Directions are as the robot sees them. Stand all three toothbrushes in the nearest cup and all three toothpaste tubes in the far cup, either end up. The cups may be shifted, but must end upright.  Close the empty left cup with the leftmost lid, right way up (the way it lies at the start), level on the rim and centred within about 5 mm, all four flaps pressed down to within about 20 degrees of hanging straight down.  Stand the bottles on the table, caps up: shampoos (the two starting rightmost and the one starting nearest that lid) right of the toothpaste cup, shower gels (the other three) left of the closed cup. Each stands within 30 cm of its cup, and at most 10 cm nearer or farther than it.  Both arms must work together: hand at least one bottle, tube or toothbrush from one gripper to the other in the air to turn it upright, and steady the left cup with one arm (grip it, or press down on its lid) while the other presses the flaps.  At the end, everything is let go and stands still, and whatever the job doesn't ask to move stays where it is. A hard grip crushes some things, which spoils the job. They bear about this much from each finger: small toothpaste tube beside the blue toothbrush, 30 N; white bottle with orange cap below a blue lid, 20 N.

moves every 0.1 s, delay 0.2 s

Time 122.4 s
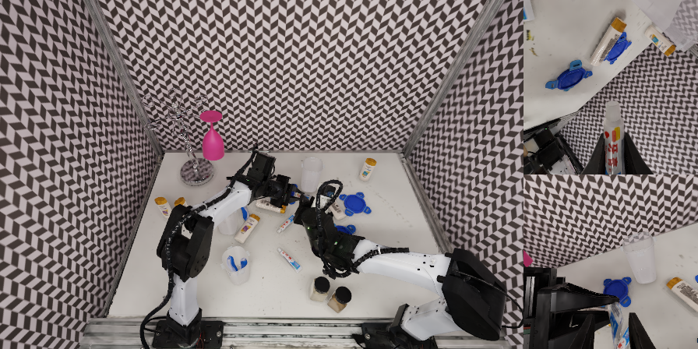C551 R533674371494528596594535496028 L530684376585551512526439575017

L500500500
hold
R501500500500500500477
R500500500500500500477
R499499500500499501491
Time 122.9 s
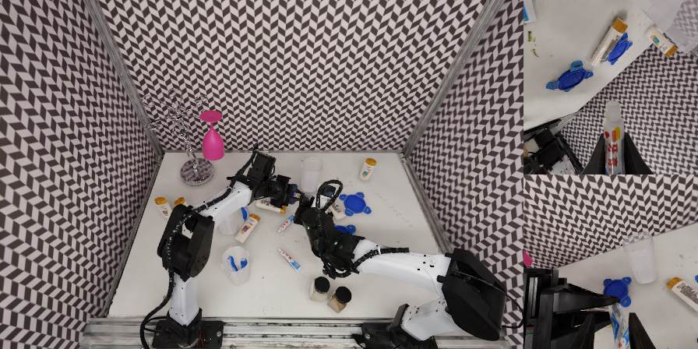C551 R534674371495528596594534495015 L530684376585551512526439575017

R498499499
R498499499
R498499499
R498499499500499501506
hold
L500501499500500501518
L499500498500500501517
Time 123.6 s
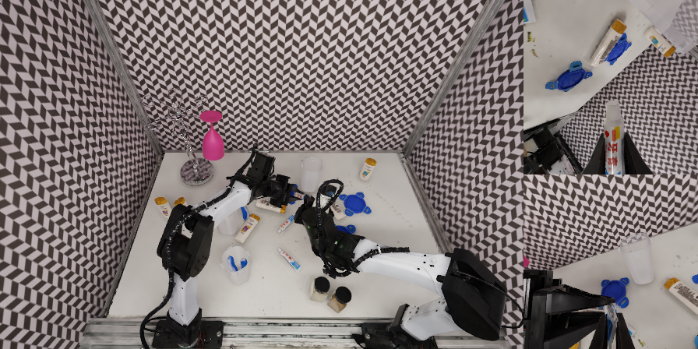C551 R534674371495528596594534494005 L530684377585551512526439575017

L492495493499501501511
L485490489499502502500
R505508496495498492500 L470497483495500509500
R508516492489494485500 L458501478493497514500
R519513495480488474500 L456514468491496526500
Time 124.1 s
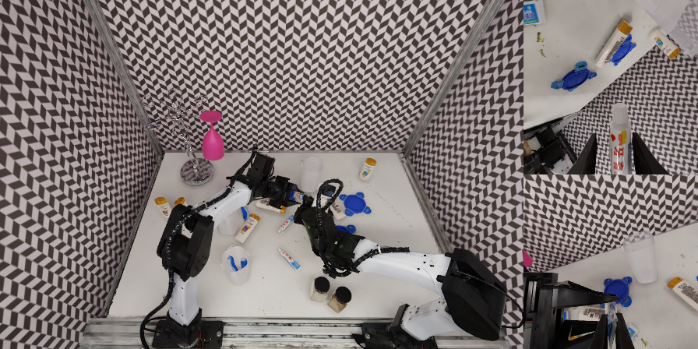C551 R532674371492529595594535497004 L528685375583554509529443577033

R528505500473483466500 L461529458490497535500
R536477512472480469500 L469542449491500544500
R539462516472478472500 L475545445492504548500
R535461521474478478500 L479541448497508548500
R529469525476478482500 L480541454500509548500
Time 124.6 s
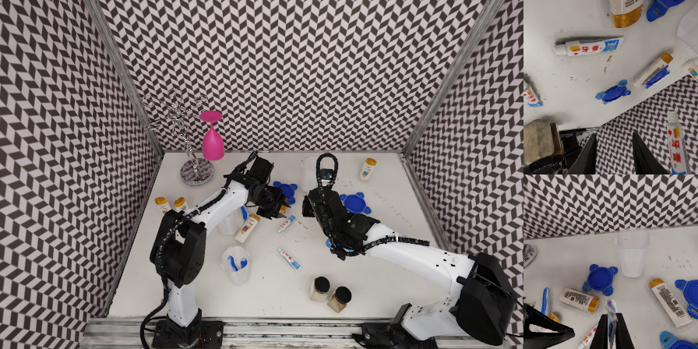C551 R541665377489552585599510507004 L517695361556582503546465582034

R517498535477479484500 L481543460501509544500
R509520542477481486500 L482541464501510540500
R502542544478483489500 L484530474502508530500
R499549546480486492500 L486520481502506523500
R498547540483489494500 L487510490502502515500
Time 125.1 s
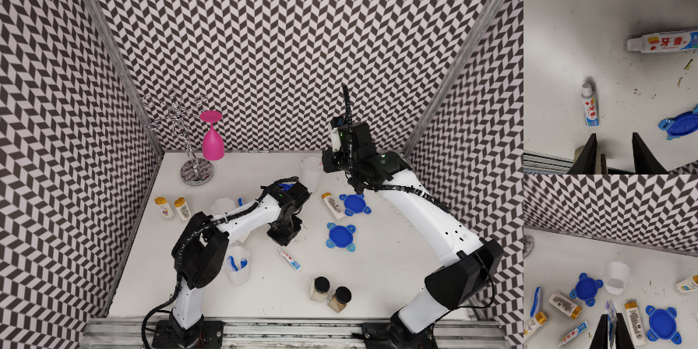C551 R548651399482566573597500524004 L518709344514599499571491570034

R498539536487491496500 L488505495501500510500
R500527525491494498500 L488503497501498508500
R502518517495496499500 L489502497500498507500
R504513507496498499500 L490502497499498506500
R504511503496499498500 L491502496499499506500
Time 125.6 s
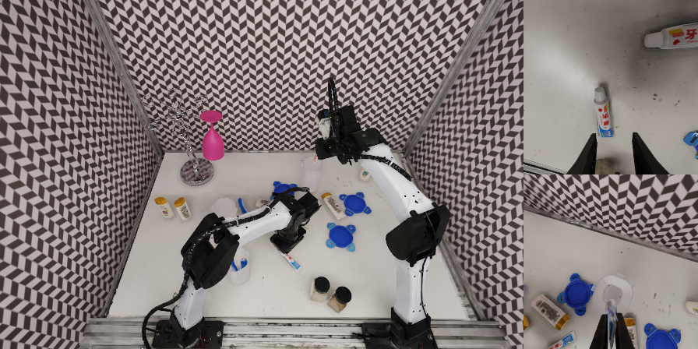C551 R547662415478574564595500532004 L517711343506600501573495568034

R504512501496499498500 L491502496499499505500
R504513501495499498500 L492502496499499505500
R504516500495500498500 L494501497499499503500
R505515500495500498500 L496501498
R505514500496500498500 L498501499
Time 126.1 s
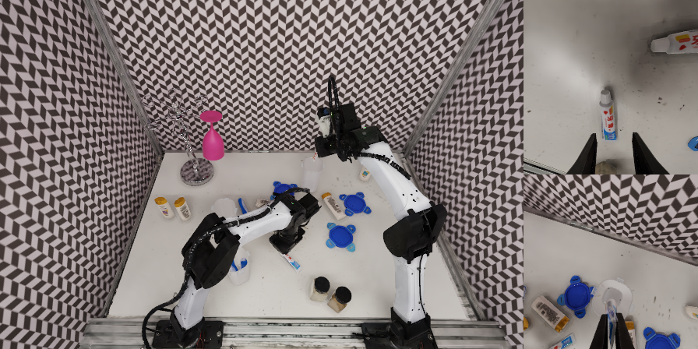C551 R546661415477574564594500533004 L515711342502600500573498569034

R504510500497500499500
R502506500
R500503499
R499502499
R499502499
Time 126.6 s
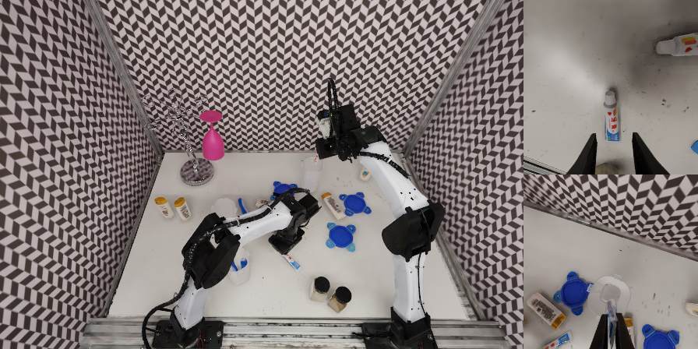C551 R548664416478576561594500533004 L515711342501600500573499569034

hold
hold
hold
R499498500
R499497500
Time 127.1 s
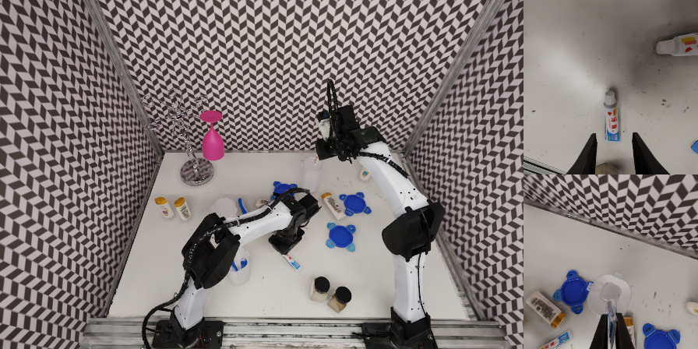C551 R548665415479577560594500533004 L515711342501600500573499569034

R499496501
R499495501
R500495501
R500495501
R500495501
R500496500
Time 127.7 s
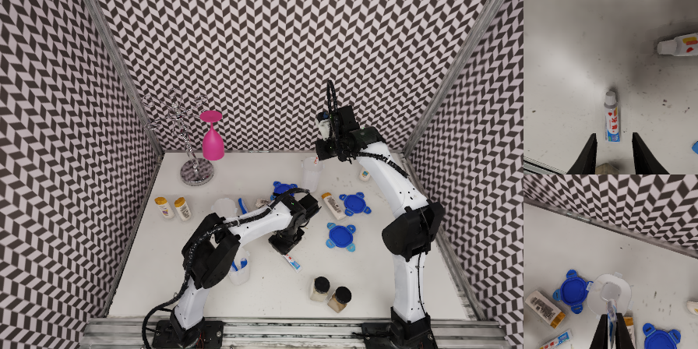C551 R548666415479577560594500533004 L514711342501600500573499569034

R500496500
R500496500
R500496500 L505505504502500498500
R500495501 L509510508504499496500
R499503503500500500500 L506520506503499497500
R497511506499501499500 L502527503501499499500
R494531509495500498500 L500529502
R493547513493500497500 L501527502
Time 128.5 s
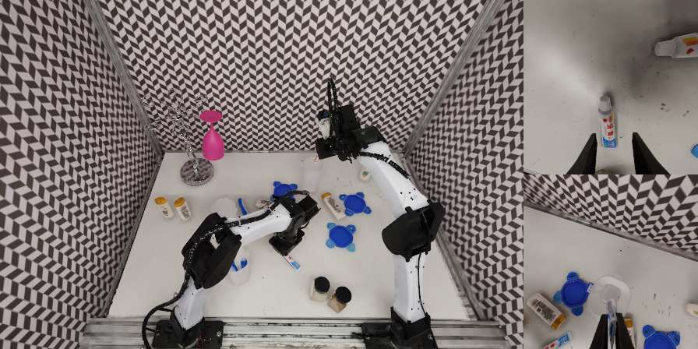C551 R548664416478576562594500533004 L515716342503600502572497569034

R493558514491500496500 L502521501500499500500
R495562511489501496500 L501517499500499501500
R496556508490501496500 L501511500
R496550507492501497500 L500509500
R497542506493500497500 L499509500500499501495
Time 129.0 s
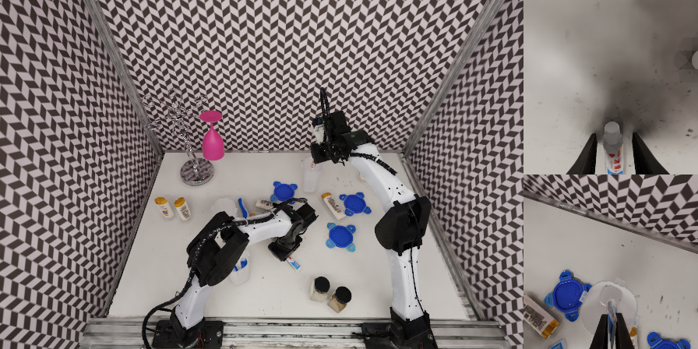C551 R546679420480581555594500533004 L514723342502600500572498569034

R497538505494500497500 L499509499499499501495
R498532503495500498500 L499509499499499501490
R498525502496501498500 L500509500500499501490
R499517500497501498514 L498508498499499501490
R500516498496501498511 L495506497498499502491
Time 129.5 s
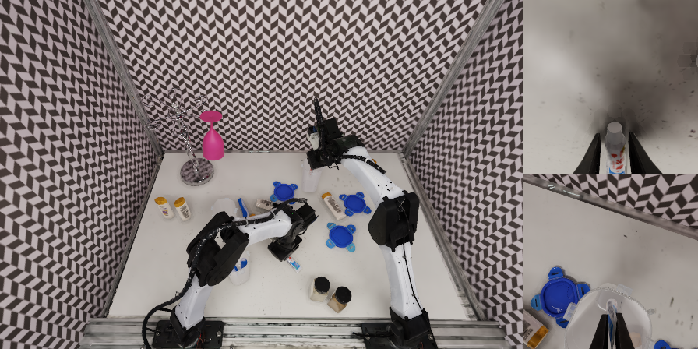C551 R546688422482584552594500533004 L514723341501600500572499569022

R499491499502501500506 L492495494497500503494
R499466501507501503500 L491484493497500504500
R497417496524505511500 L496466499498499498500
R496369489540510520500 L502448507500497492500
R494388460539513524500 L505432525503493481506
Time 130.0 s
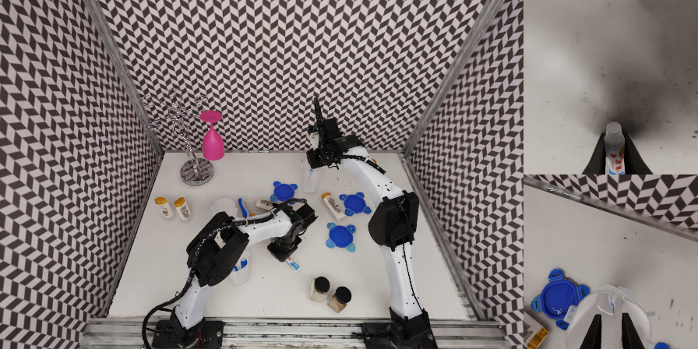C551 R545685423480581555594501533015 L512723340498600497572503569016

R488423443535514526500 L501423539505488475500
R486471432526513528536 L493424547506486472500
R486501434519513530536 L490429549506486472500
R491502438518513534519 L496427556511488469500
R495487437520514538500 L504420564517489465500
